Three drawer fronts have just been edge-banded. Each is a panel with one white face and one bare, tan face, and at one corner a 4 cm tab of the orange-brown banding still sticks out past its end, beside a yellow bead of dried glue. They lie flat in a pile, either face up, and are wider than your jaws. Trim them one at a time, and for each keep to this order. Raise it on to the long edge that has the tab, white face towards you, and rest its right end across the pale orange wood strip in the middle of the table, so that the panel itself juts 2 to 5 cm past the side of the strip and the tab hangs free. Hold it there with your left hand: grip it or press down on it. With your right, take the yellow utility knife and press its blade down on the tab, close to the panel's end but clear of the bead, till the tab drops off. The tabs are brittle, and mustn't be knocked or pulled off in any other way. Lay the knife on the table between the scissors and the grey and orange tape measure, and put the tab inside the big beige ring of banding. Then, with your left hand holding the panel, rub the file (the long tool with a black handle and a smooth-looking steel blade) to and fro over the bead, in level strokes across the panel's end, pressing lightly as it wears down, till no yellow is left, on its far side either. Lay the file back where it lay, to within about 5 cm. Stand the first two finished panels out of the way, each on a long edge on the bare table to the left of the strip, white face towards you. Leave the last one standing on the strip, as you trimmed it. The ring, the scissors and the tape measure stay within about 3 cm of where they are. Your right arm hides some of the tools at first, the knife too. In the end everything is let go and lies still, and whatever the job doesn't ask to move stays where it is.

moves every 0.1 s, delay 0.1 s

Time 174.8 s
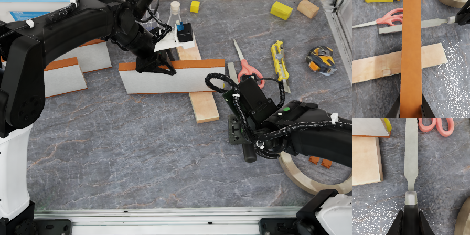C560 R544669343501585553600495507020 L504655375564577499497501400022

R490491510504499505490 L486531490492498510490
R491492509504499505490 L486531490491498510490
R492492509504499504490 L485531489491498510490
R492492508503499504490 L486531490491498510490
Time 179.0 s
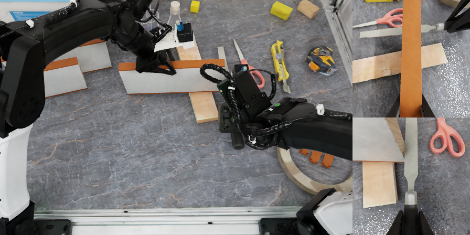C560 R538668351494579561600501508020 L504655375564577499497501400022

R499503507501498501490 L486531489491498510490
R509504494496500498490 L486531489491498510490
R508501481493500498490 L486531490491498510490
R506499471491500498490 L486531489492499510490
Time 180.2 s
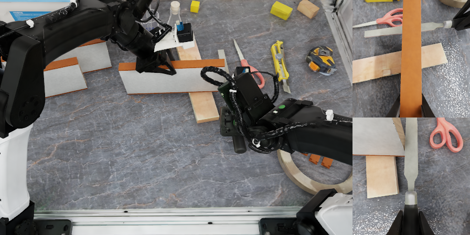C560 R538666348494580559600502508020 L504655375564577499497501400022

R488505517503496503490 L486531489491499510490
R489503518504496503490 L486531489491498510490
R488502520505496504490 L486531490492498510490
R488501520506496504490 L486531489492499510490
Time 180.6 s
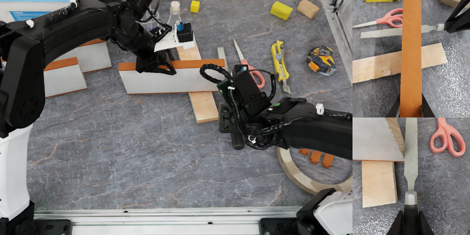C560 R538668351494579561600501508020 L504655375564577499497501400022

R502503513502498501490 L486531489491498510490
R516504505498500498490 L486531489491498510490
R523500501496500498490 L486531489492499510490
R527495498496500498490 L486531489492499510490
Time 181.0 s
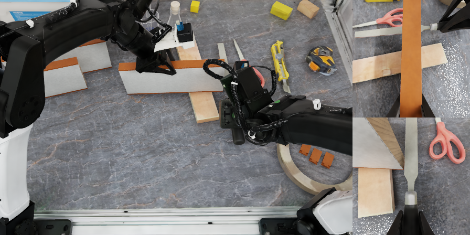C560 R540669355494579562600501508020 L504655375564577499497501400022

R519495496497498498490 L486531489491499510490
R508499494497497499490 L486531489491498510490
R502505494496497499490 L486531490492499510490
R501507494496498499490 L486531490492498510490
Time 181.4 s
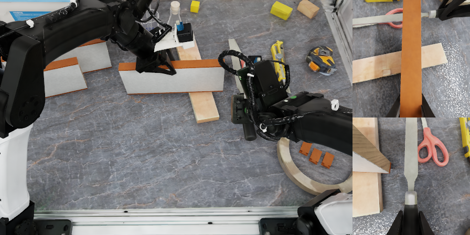C560 R545666356495579561600501508020 L504655375564577499497501400022

R501506495497499499490 L486531489492499510490
R501505497 L486531489492499510490
R501504497 L486531489491498510490
R501504498 L486531489491499510490
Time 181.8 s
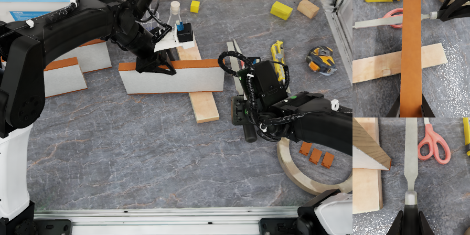C560 R545666355494580560600500509020 L504655375564577499497501400022

R501503498 L486531489492499510490
R501503499 L486531490492499510490
R501503499 L486531490492499510490
R501502499 L486531489492498510490
R501502499 L486531489492498510490
L486531489491499510490
L485532489491499510490
L486531489491499510490
L486531489491499510490
R505491500503500500490 L486531489491498510490
R511480500507500500490 L486531490492498510490
R514471494510501500490 L486531489492499510490
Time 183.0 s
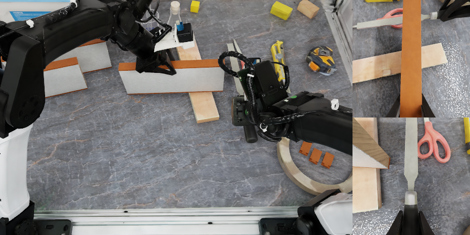C560 R546666355495580560600500509020 L504655375564577499497501400022

R514467487511501500490 L486531489491499510490
R509478470508503499490 L486531490491498510490
R507492455505505498490 L486531490492499510490
R505503442501507498490 L486531489492499510490
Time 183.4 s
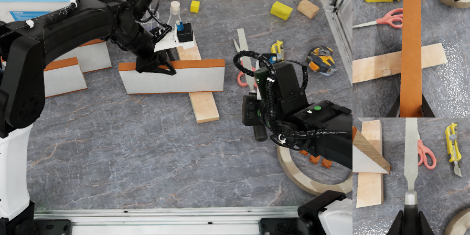C560 R549656350493572569600502508020 L504655375564577499497501400022

R507508438499510498490 L486531489491499510490
R511509439499513498490 L486531490491498510490
R515512440499516497490 L486531489491499510490
R521522452499517496490 L486531490492499510490
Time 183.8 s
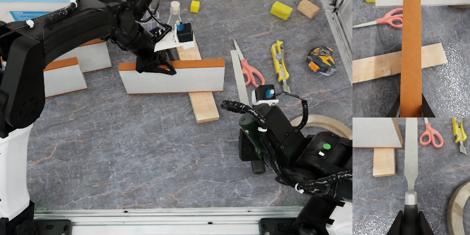C560 R545657330490573568599503511020 L504655375564577499497501400022

R525529465499518496490 L486531490492499510490
R527537484500517496490 L486531490491498510490
R522539495500514497490 L486531489491499510490
R514532501501509499490 L486531489492499510490
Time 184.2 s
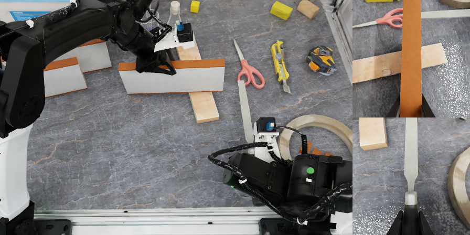C560 R548668318499577563600499503020 L504655375564577499497501400022

R504524505502506502490 L486531490492499510490
R499514506503504503490 L486531490491498510490
R499509505503503503490 L486531490491499510490
R499506503502502502490 L486531489492499510490
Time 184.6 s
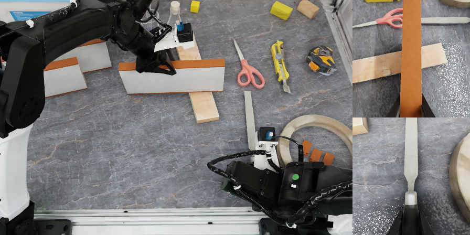C560 R550677318503578562600498498020 L504655375564577499497501400022

R502506502 L486531489492499510490
R504505501501501500525 L486531489491499510490
R505503501502501499525 L486531490491498510490
R506502500501501498521 L486531489492499510490
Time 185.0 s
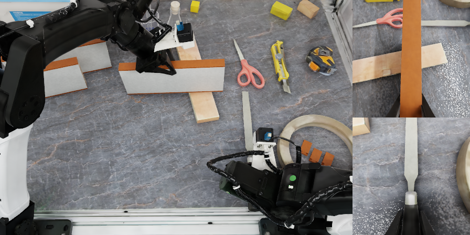C560 R548678318500578563600502497033 L504655375564577499497501400022

R508503499501501497500 L486531489491499510490
R508503499501501497500 L486531489491499510490
R509503499501501496500 L486531490492499510490
R508502499501501496500 L486531490492499510490
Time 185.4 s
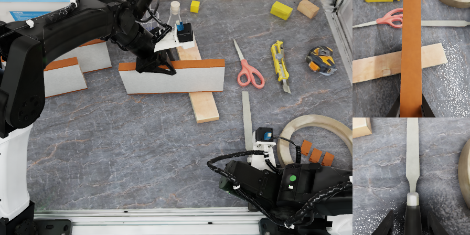C560 R548678319500577563600503497044 L504655375564577499497501400022

R507501500501501497500 L486531490491498510490
R506500500 L486531489491498510490
R505500500 L486531489491499510490
R503500500 L486531490492499510490
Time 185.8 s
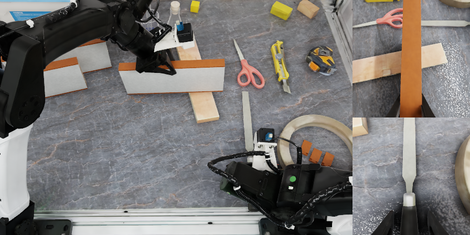C560 R549678319501577564600501496044 L504655375564577499497501400022

L486531489491499510490
L486531490491498510490
L486531490491499510490
L486531490492499510490
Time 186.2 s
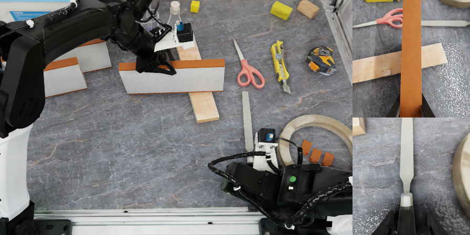C560 R550679319502577564600500496044 L504655375564577499497501400022

R499489501 L493515495496499505538
R499478502 L500500499500500500538
R498464504 L496491499501500500530
R496454506 L495477501504500499500
R499453505 L490466501507500499500
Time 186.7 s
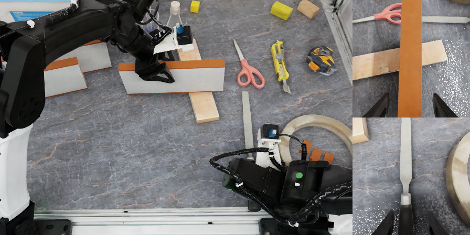C560 R550672319502576564600501495044 L503657375562578499497500400059

R502456503498498497500 L485454501509500499500
R504466501497498496500 L483446501511501498500
R503475500497497496500 L481446502512501498500
R502486498497497497500 L483456503510500499500
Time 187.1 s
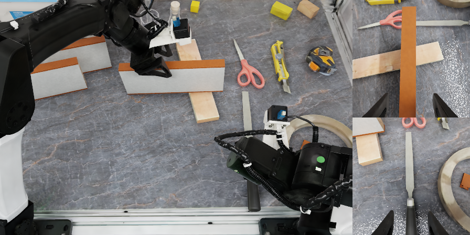C560 R550659321502576565600502494044 L500648374562578503497506400059

R499492498498497498500 L487464503508500500500
R497494498498497500500 L491474503506501500500
R495494499 L494480503504501500500
R494494500499498502500 L494482502504501499500
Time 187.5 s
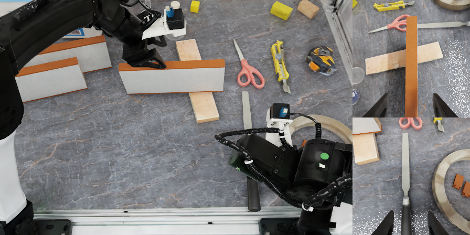C560 R551658321505576564600498494044 L497641374562578507497511401059

R493493500499498502500 L495483503504500499500
R494495500499498502500 L495483503504500499500
R496498499 L496484503504500499500
R498501499 L496484503504500498500
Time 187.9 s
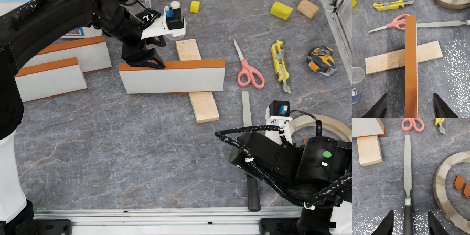C560 R550656321503576565600500495044 L497641374562578507497511401059

L498487502503500498500
L500492501
L501498500
L501502499
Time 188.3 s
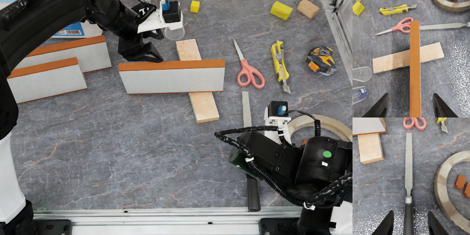C560 R550656321502577564600500497044 L496636375563577510497515401059

L501504499
L501503499
L501503499
L501503499
L501503499
L501503499
L501503499
L501503499
L501503499
L501503499
L501503499
L500503500
L500503500
L500503500
L500503500
L500503500
L500503500
L500503500
L500503500
L500503500
L500503500
L500503500
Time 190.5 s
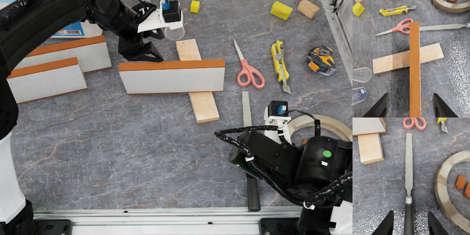C560 R550656321502577564600500496044 L496636375563577510497515401059

hold
hold
